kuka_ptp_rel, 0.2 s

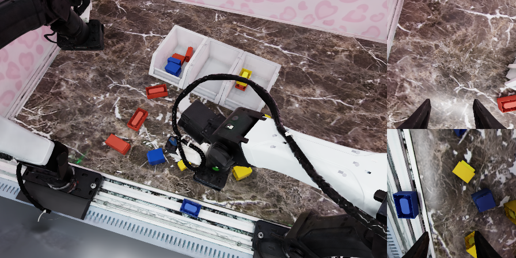R joints 65 84 53 -53 -3 -20, 101 -62 81, -2 14 -99, 100 -8 -3, 56. L joints 2 83 65 -49 -6 -13, 336 334 151, 38 12 -92, 29 -96 0, 51. Camera -93 -75 714, 42 11 -90, 27 -96 1

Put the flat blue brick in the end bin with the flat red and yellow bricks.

R: PTP_REL {A1 4.29, A2 -0.95, A3 -1.04, A4 0.40, A5 0.69, A6 4.01}
R: GRIP(55.7)
